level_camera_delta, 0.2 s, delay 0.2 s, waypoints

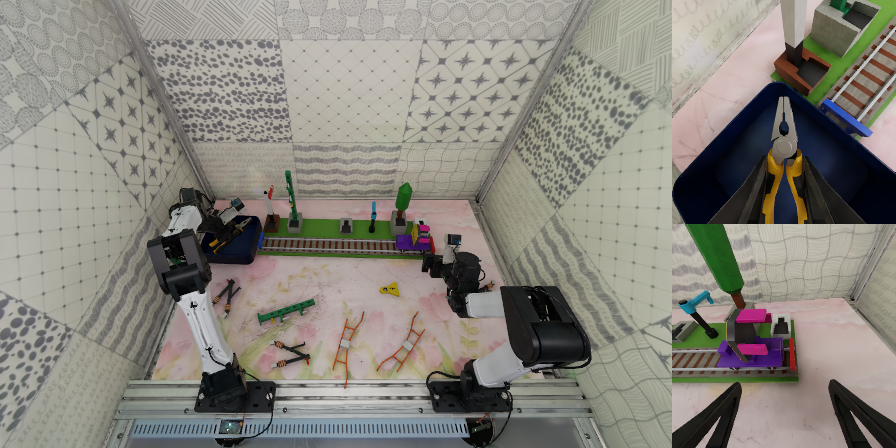R 341 781 529, -2 39 92, 100 5 0, 92. L -366 803 652, 39 80 46, 65 12 -75, 36. Camera 878, 0 76 64, 100 0 0

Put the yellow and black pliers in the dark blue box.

R500500500 L488527502489495513464
